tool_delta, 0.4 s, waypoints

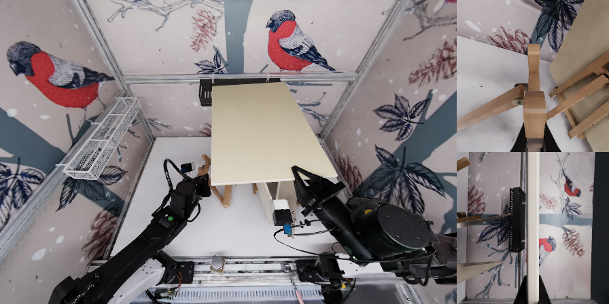R 163 336 216, -43 0 90, -2 -100 -1, 8. L -103 594 360, 27 33 90, 91 -41 -13, 13. Camera 797, -1 77 64, 100 1 0

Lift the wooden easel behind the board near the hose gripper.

R500501500500500500492 L520501480488490481487
